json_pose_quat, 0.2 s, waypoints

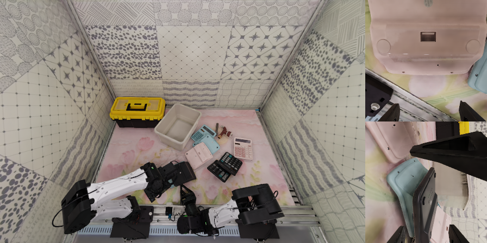R 97 59 67, 88 40 -26, 30 -4 95, 49. L 87 177 65, 0 1 -100, 64 -77 -1, 68. Camera -116 55 883, 64 1 -77, 1 -100 0
{"right": {"position": [0.097, 0.059, 0.067], "rotation": [0.287, 0.482, 0.630, 0.537], "gripper": 0.049}, "left": {"position": [0.087, 0.177, 0.065], "rotation": [0.005, -0.940, -0.342, 0.000], "gripper": 0.068}}

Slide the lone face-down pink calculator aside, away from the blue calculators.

{"right": {"gripper": 0.048}, "left": {"position": [0.086, 0.179, 0.040], "rotation": [0.002, -0.940, -0.340, -0.002]}}
